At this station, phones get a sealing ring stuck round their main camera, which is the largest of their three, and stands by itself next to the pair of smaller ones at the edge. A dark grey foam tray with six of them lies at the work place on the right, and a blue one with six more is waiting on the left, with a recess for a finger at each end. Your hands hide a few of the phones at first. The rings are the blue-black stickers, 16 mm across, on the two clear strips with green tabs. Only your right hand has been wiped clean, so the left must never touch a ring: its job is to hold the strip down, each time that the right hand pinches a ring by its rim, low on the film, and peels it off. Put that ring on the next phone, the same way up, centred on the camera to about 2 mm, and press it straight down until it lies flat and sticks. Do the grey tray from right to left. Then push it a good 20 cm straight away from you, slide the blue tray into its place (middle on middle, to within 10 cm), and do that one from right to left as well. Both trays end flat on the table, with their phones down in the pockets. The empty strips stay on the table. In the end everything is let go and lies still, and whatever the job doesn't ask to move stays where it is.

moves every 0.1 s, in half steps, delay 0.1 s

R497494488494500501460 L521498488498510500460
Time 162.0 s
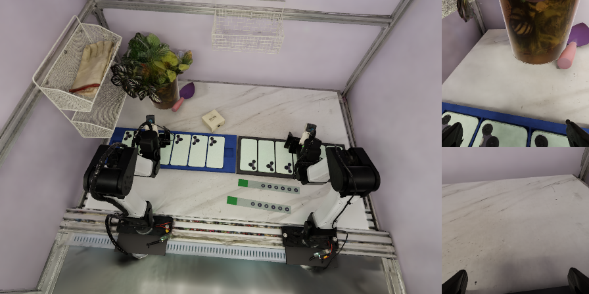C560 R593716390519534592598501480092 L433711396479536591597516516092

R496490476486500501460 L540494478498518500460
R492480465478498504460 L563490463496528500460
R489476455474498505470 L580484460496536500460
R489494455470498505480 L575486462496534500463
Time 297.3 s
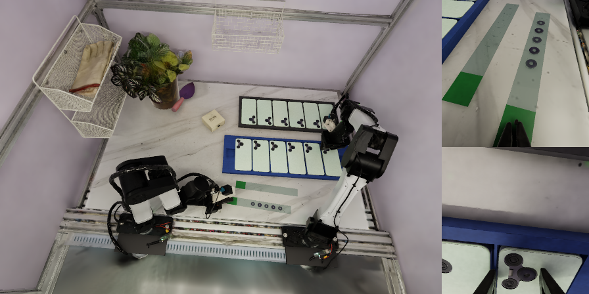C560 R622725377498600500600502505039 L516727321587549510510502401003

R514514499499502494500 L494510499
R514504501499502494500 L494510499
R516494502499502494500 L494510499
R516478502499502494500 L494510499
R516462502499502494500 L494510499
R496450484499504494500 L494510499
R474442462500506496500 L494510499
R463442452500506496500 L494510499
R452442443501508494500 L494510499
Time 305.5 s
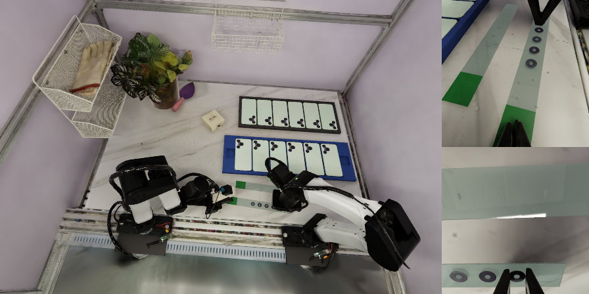C560 R563726314501600500599499483013 L516727321587549510510502401003

R527400544 L494510499
R545432552 L494510499
R557466546491492495500 L494510499
R554480553492488497500 L494510499
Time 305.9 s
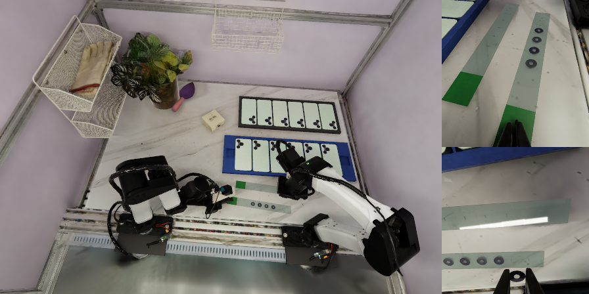C560 R568715323501600501597499477013 L516727321587549510510502401003

R547480566498486500500 L494510499
R548482576502486502500 L494510499
R547484582504486502500 L494510499
R545484586506488503500 L494510499
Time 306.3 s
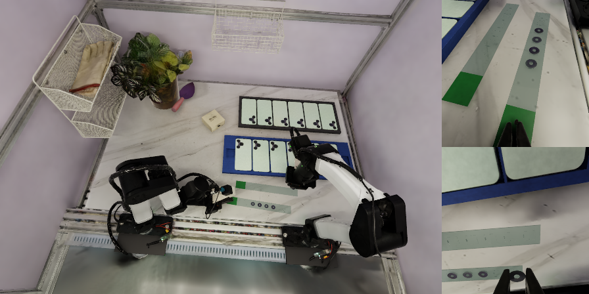C560 R577714332502600496598497479013 L516727321587549510510502401003

R545484590506488503500 L494510499
R545484590506490503500 L494510499
R547486590506490501500 L494510499
R547486588506490501500 L494510499
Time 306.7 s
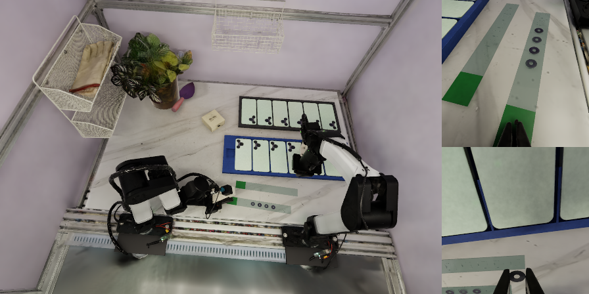C560 R584714345501600497598498480013 L516727321587549510510502401003

R549486587506492501500 L494510499
R551486587506494501500 L494510499
R553486585506494501500 L494510499
R553486583504494502500 L494510499
